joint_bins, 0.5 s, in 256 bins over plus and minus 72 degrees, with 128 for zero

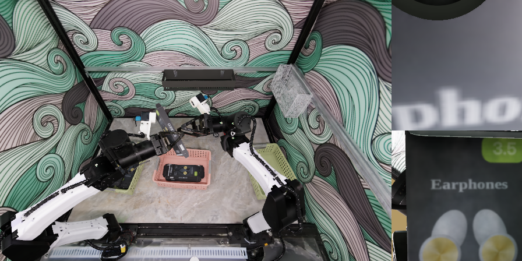R joints 24 86 74 50 -78 93, 234 -19 464, -26 96 13, 54 25 -80, 91. L joints -49 64 71 -8 11 -54, 216 -3 446, 49 -87 0, -52 -29 81, 70. Camera -133 -66 883, 65 1 -76, 0 -100 -1

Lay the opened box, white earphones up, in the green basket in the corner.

127 130 129 136 127 134 249 154 135 155 81 177 146 178
